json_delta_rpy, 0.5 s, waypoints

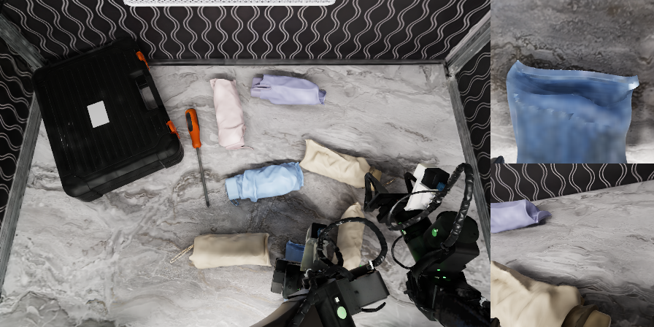R 387 -309 104, 93 14 -35, 6 -98 -21, 94. L 195 -127 39, 24 -3 -97, -17 -99 -1, 94. Camera 205 -3 754, 32 0 -95, 0 -100 0

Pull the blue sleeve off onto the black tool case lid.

{"left": {"position": {"x": 4.8, "y": 1.2, "z": -8.3}, "rotation": {"roll": 0.1, "pitch": -0.3, "yaw": -0.6}}}
